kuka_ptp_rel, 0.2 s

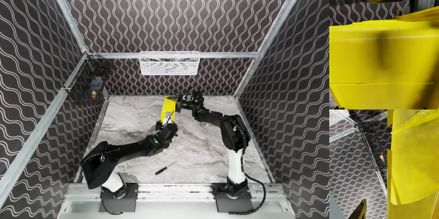R joints 23 122 82 38 -53 109, 465 37 243, 24 97 -1, -35 8 -94, 45. L joints -54 88 50 8 -43 -16, 339 45 194, 92 -9 -37, -13 -99 -8, 72. Camera -122 57 889, 63 0 -78, 0 -100 0

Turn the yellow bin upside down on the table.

R: PTP_REL {A1 -1.93, A2 -2.38, A3 -3.80, A4 1.42, A5 -1.95, A6 -0.13}
R: GRIP(45.5)
L: PTP_REL {A1 0.07, A2 0.00, A3 -0.05, A4 0.04, A5 0.07, A6 0.05}
L: GRIP(31.3)
